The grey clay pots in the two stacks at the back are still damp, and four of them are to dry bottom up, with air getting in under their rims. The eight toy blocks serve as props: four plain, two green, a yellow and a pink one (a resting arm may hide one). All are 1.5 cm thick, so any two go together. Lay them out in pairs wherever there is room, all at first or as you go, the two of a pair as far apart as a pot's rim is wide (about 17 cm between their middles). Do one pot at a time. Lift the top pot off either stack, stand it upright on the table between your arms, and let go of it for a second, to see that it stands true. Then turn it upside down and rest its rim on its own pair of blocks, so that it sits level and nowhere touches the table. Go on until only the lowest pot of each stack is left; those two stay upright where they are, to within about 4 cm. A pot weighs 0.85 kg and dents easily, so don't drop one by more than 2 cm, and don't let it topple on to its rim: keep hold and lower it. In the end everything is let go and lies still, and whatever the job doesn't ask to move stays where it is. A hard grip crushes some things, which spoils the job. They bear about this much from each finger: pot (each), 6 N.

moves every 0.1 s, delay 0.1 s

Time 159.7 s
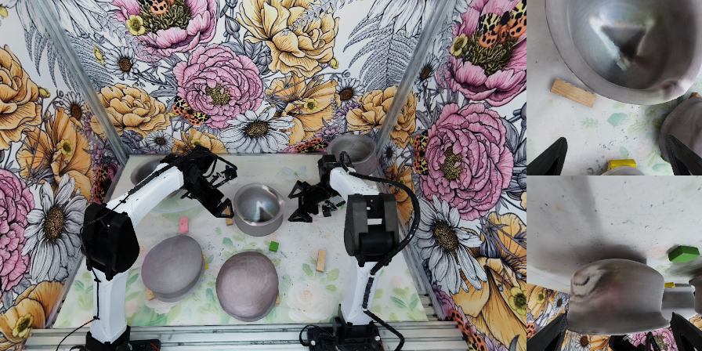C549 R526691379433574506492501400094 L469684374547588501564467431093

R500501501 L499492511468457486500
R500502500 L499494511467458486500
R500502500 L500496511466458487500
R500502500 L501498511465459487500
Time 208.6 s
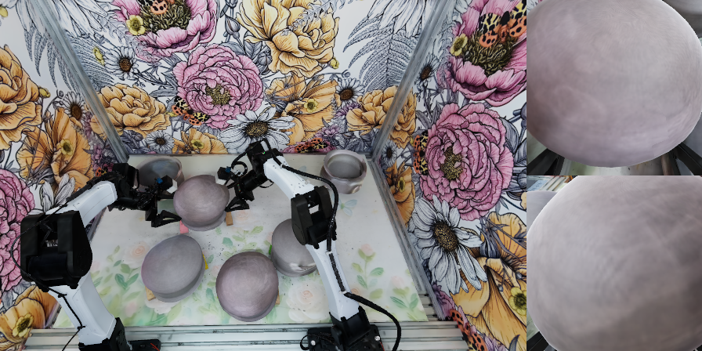C549 R468684384422559478475503597094 L431683376577561521528498404094

R469463484506491511500 L523478507510510488500
R469463483506491512500 L524478507510510488500
R469463483506491512500 L524478507510510488500
R469463482506491513500 L524478506510510488500
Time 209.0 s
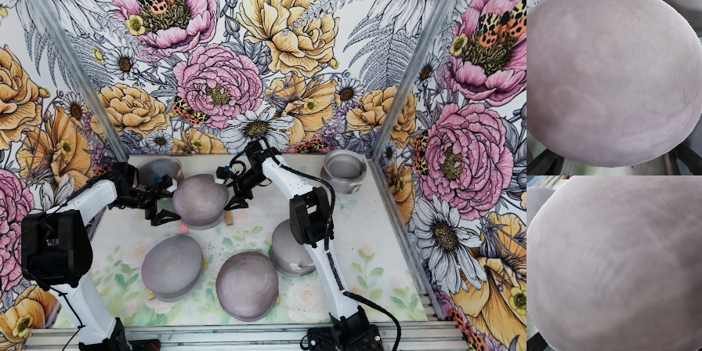C549 R467684385423560479475502597094 L431683377576561522528498404094

R469463482506491513500 L524478506510510488500
R469463482506491513500 L524478506510510488500
R470467481503492512500 L524482505508510487500
R471470479500492512500 L525486504505509486500
R472473479497492511500 L525492503503509485500
R472477480495492511500 L525495503501509484500
R471480483496492512500 L525498504501508484500
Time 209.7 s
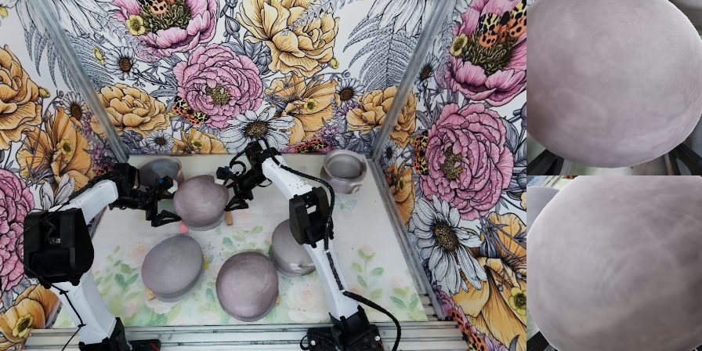C549 R467685384424561477475505597094 L431686377577561519528496404094

R470479486498492514500 L525499506503508484500
R469477489502492516500 L525498507506508484500
R468475492505492517500 L524498509508508484500
R468475492506492518500 L524499508509508485500
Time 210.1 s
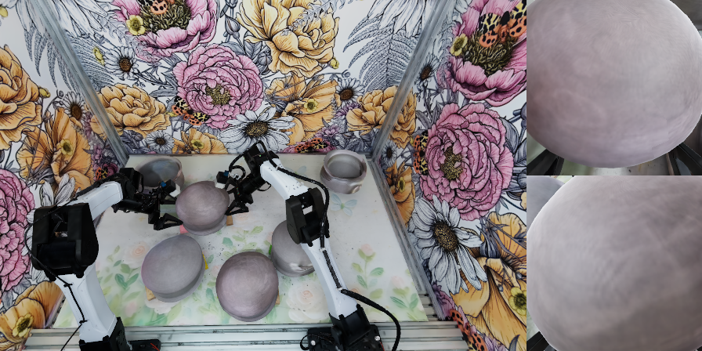C549 R468692385425561474476511596094 L431692377577562516527490404094

R467477491506492517500 L524501507509507485500
R468481488505492516500 L525503504507507485500
R469483487504492516500 L524503503507507485500
R471486486503493513500 L523502501505507486500
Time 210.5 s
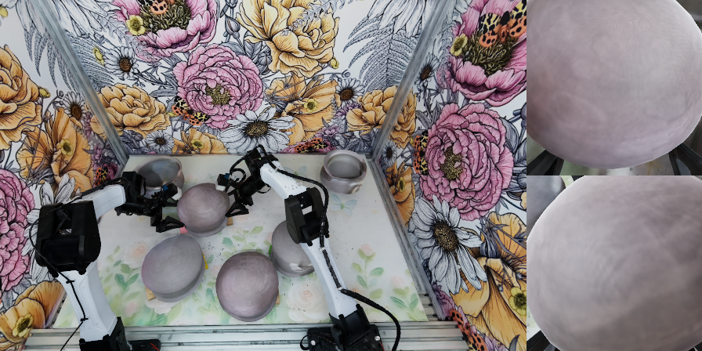C549 R467697385425561475476510597094 L431698377577562516527491404094

R472486486502493511500 L522501500503507488500
R474487485501494509500 L520503498501506490500
R477491485500494506500 L518507495499506492500
R477491485500494505500 L518509495499505493500
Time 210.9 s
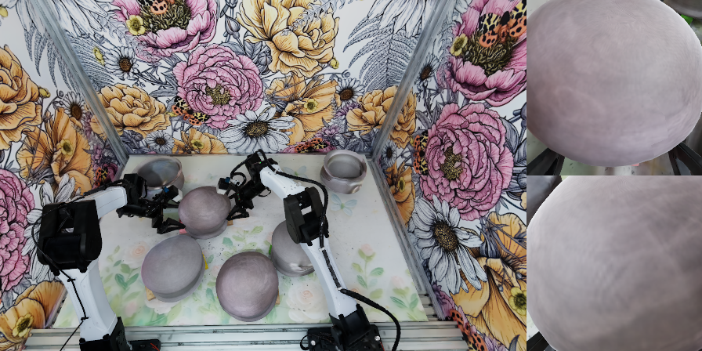C549 R468701385425561474477512597094 L431700378577561516527491404094

R478493485500494504500 L517510493498505493500
R478493485501494504500 L517509493498505493500
R479491485501494505500 L517508494498506493500
R479489485501494505500 L517507494498506493500
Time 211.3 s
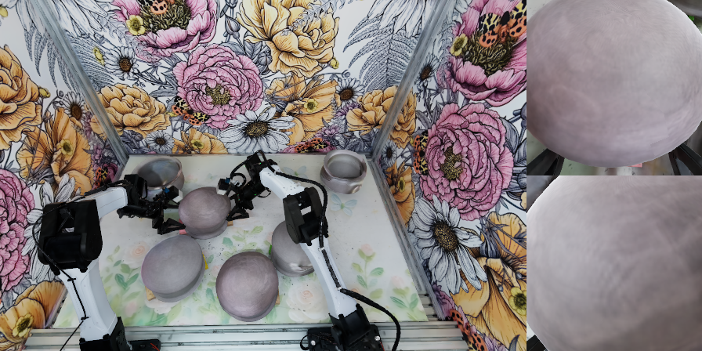C549 R468702385425561474477513596094 L431700378577561516527491404094

R478490485501494505500 L517507494498506493500
R478490485501494505500 L517507494498506493500
R479489485501494505500 L517507494498506493500
R479490485501494505500 L517507494498506493500
R479490485501494505500 L517507494498506493500
R481490486502494504500 L516507493498505494500
R482491488502495504500 L514507493498505494500
R486493490502495503500 L511508493497505495500
R490495493502496502500 L508508493497504496500
R494496495502497501500 L505509493497503497500
R497497498503498500500 L502510494497503498500
R499498499503498499500 L500510494497502499500
R500499499503499499500 L499511494497502499500
R508493501503499499500 L492504492497502499500
R515487502502499499500 L484498490497502499500
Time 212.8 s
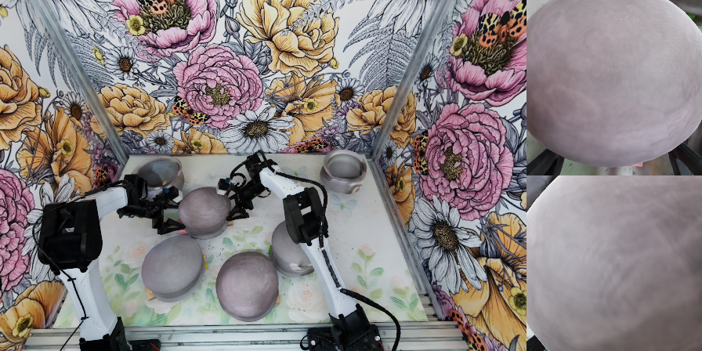C549 R468702385425561474477512596094 L431701377577562516526492404094

R520474504 L483487489496502498500
R522463504 L481475492498502498500
R525449500 L481460492
R528441496 L481448488
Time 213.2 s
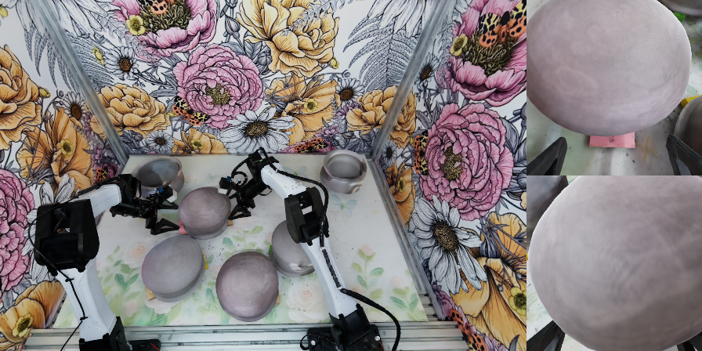C549 R470698385426562473475511596094 L426697375577562513526489404094

R536431489 L476437481
R542418486503500500500 L470430475
R534431489504500501500 L478451477
R524450492504500501500 L490474480497502498500
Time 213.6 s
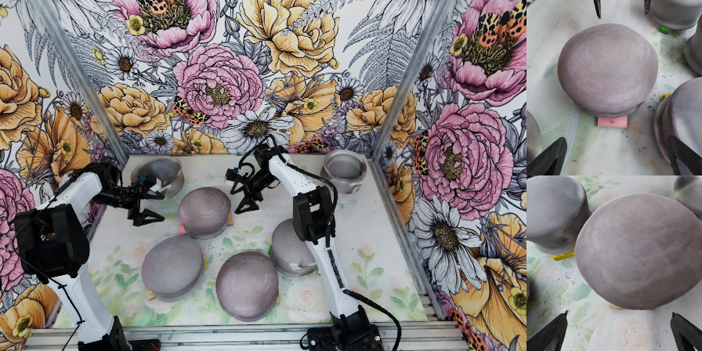C549 R477685383427562473475512596094 L418679373577562516526493404094

R514473493 L500494485495503498500
R510486495 L502500490496502498500
R509488497 L501500494497502498500
R508488498 L501501496
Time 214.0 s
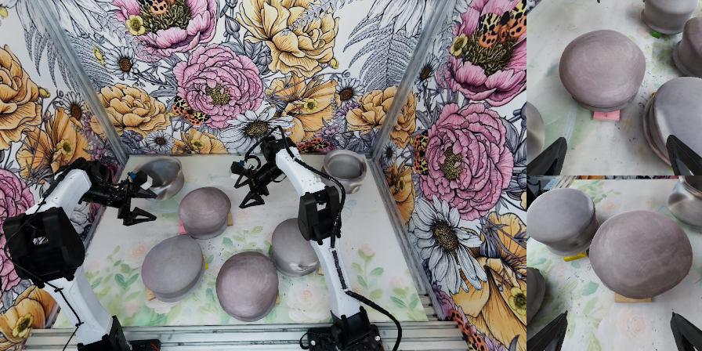C549 R481678382426562473474511596094 L416674370577562514526490404094

R507488499 L501501497
R504488499
R504489501
R503492502 L500501502
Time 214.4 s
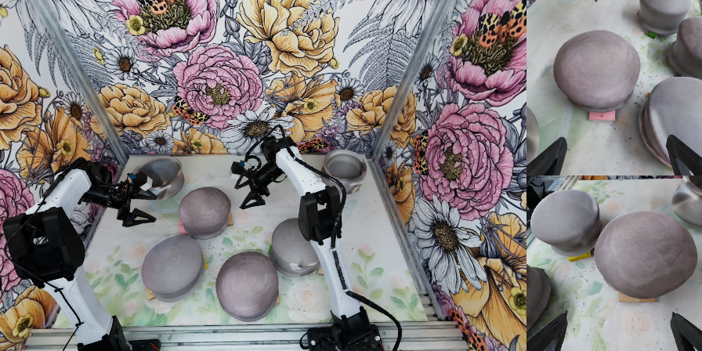C549 R481676381426562472474512596094 L416674369578561512524489404094

R503497503 L500502502
R502502502 L500503502
R501504501 L500502501
R500504501
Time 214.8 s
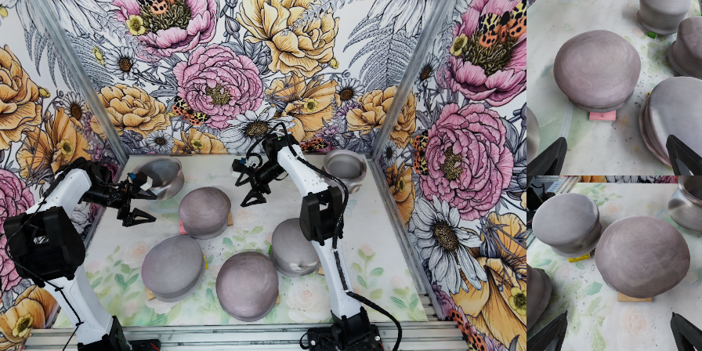C549 R482674381426562474474509596094 L416674369578561512524489404094

R500504501
R500504501
R500504501
R500503501
R500503500
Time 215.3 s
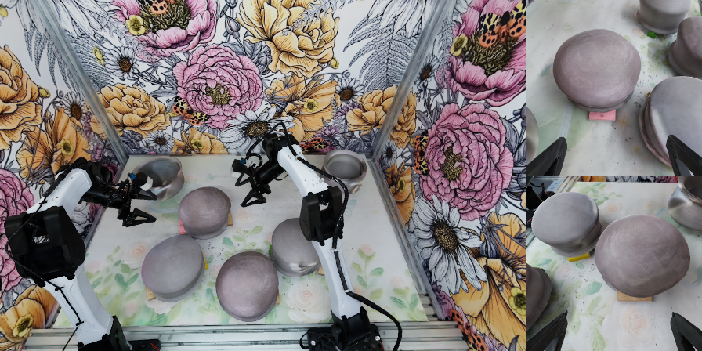C549 R482674381426562474474509596094 L416675369578561512524488404094

R500503500
R499502500
R500502500
R500502500
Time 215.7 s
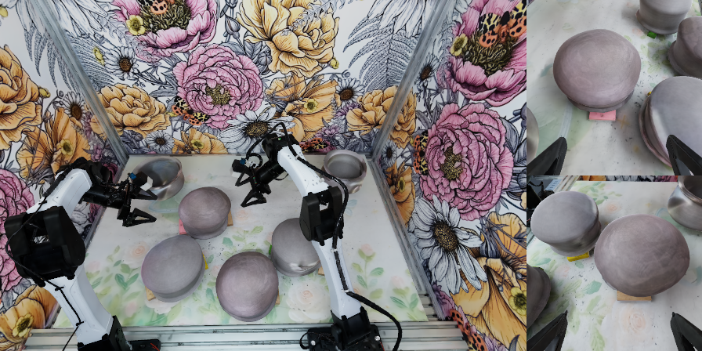C549 R482674381426562474474509596094 L416675369578561512524488404094

R500502500
hold
hold
hold
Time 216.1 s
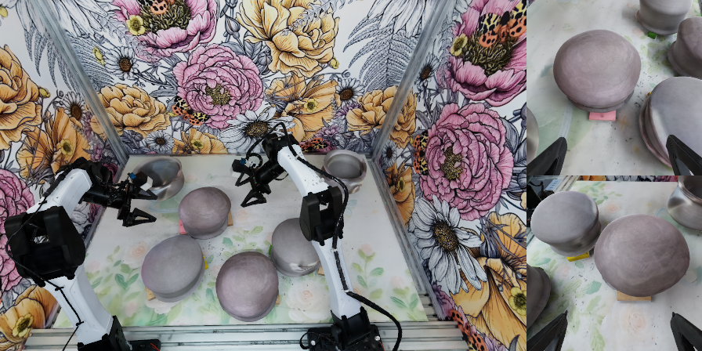C549 R482674381426562474474509596094 L416675369578561512524488404094

hold
hold
hold
hold
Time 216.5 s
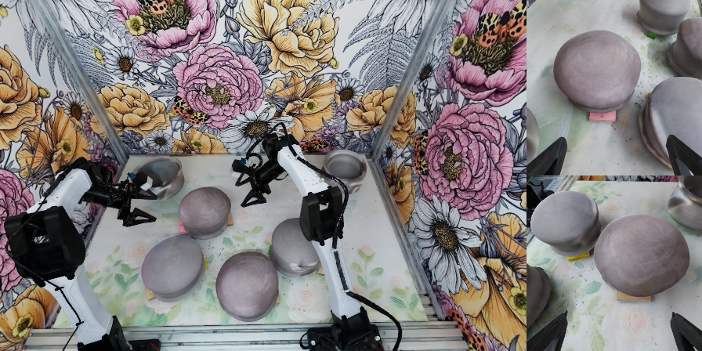C549 R482674381426562474474509596094 L416675369578561512524488404094

hold
hold
hold
hold
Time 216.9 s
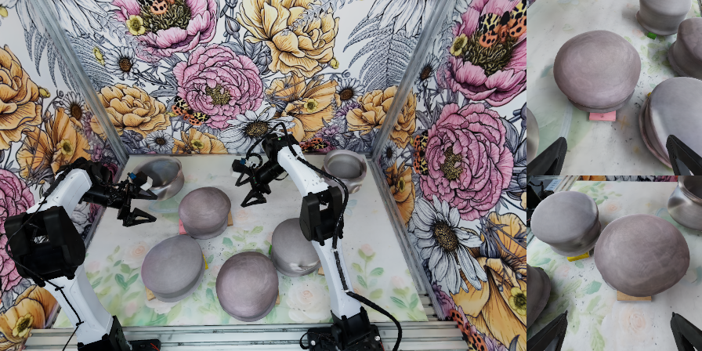C549 R482674381426562474474509596094 L416675369578561512524488404094

done
